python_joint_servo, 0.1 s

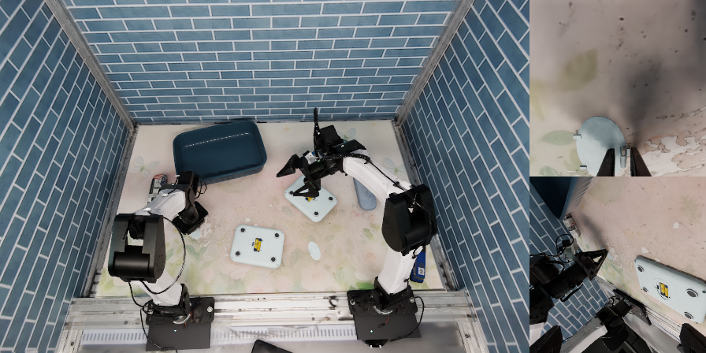R joints 20 109 87 -50 -51 49, 342 -42 166, -8 80 -60, -39 -58 -72, 87. L joints -5 97 54 -46 0 -49, 270 283 16, 0 1 -100, 69 -73 -1, 10. Camera -112 43 980, 51 -1 -86, -4 -100 -1
right.servo_j([0.356, 1.896, 1.516, -0.875, -0.889, 0.858])
right.gripper.move(0.087)
left.servo_j([-0.090, 1.700, 0.937, -0.811, -0.002, -0.854])
left.gripper.move(0.010)

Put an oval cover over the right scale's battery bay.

right.servo_j([0.363, 1.856, 1.389, -0.552, -1.155, 1.056])
left.servo_j([-0.090, 1.700, 0.936, -0.809, -0.002, -0.854])
left.gripper.move(0.000)
